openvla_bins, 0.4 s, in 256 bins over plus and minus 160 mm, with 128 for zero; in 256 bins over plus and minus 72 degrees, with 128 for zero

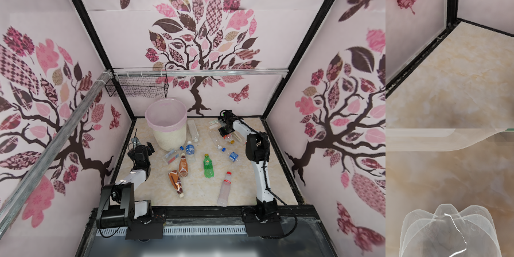R 249 31 1099, -4 30 95, 89 -41 17, 58. L -333 116 887, -43 -41 80, 88 -40 27, 89. Camera 897, -1 -64 -77

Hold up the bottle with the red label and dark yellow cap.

131 118 109 127 129 128 137 128 128 128 128 128 128 255
